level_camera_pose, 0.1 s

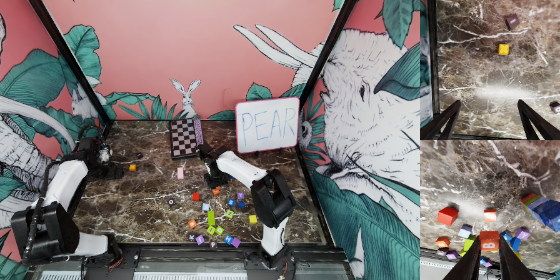R 29 814 385, 0 100 1, 93 0 38, 28. L -436 767 411, -3 96 28, 99 0 10, 93. Camera 895, 0 78 62, 100 0 0
R507703346500600501593500538028 L391692353497596528599500510093

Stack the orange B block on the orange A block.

R506709349499600500589500546018
